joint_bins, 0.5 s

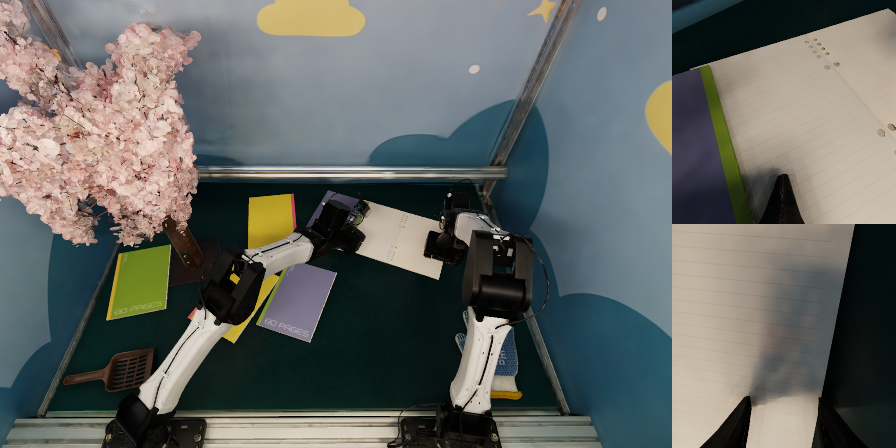R joints -8 124 87 -39 -3 10, 456 -359 17, 26 3 -97, -29 -95 -11, 50. L joints -37 157 127 -7 8 5, 535 -142 15, 53 -59 -61, -74 -68 2, 0. Camera -130 -63 885, 63 -1 -78, 0 -100 1

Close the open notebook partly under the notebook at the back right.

113 118 116 141 90 154 136 128 128 128 128 128 128 0
